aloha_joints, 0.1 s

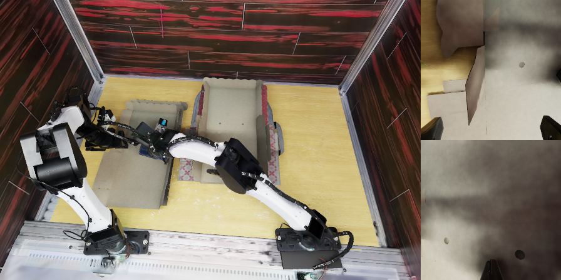R joints 60 152 131 -35 11 68, 343 232 19, 44 38 -82, -9 -89 -46, 0. L joints 17 104 71 -54 16 20, 331 360 65, 13 -26 -96, -7 -97 25, 89. Camera -173 2 889, 54 0 -84, -2 -100 -1
[0.300, 1.810, 1.234, -0.941, 0.283, 0.356, 1.00, 1.041, 2.649, 2.279, -0.606, 0.196, 1.183, 0.00]

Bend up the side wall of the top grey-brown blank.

[0.376, 1.768, 1.131, -0.829, 0.239, 0.437, 1.00, 1.037, 2.656, 2.264, -0.595, 0.169, 1.177, 0.00]
